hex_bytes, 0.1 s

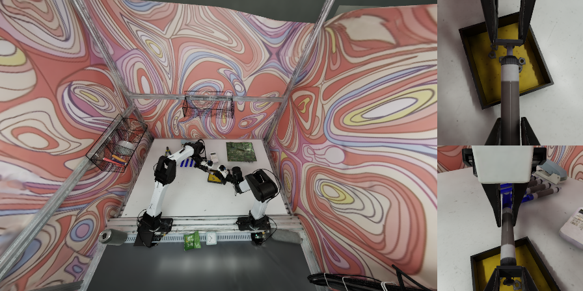R 9 847 451, -83 33 46, 49 2 87, 24. L -74 858 491, 49 83 -27, -45 -2 -89, 18. Camera 921, 2 75 66, 100 -3 0

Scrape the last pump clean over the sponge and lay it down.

7EE8027FF800800800FFF7FA7FE7F6800800800FFF
